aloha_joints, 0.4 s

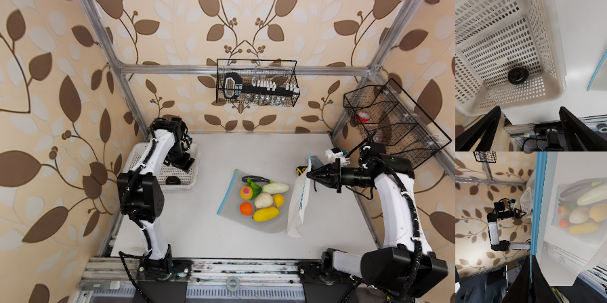R joints -15 73 79 -85 -65 12, 239 -210 324, 30 86 -41, -15 -38 -91, 3. L joints -6 108 103 -83 -4 15, 363 283 178, 5 8 -100, -35 -93 -9, 88. Camera -123 62 889, 63 1 -78, 1 -100 0
[-0.099, 1.890, 1.805, -1.451, -0.077, 0.255, 0.94, -0.261, 1.273, 1.375, -1.491, -1.142, 0.207, 0.03]

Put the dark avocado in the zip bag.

[-0.012, 1.955, 1.746, -1.359, -0.119, 0.156, 0.96, -0.261, 1.273, 1.375, -1.491, -1.142, 0.207, 0.00]
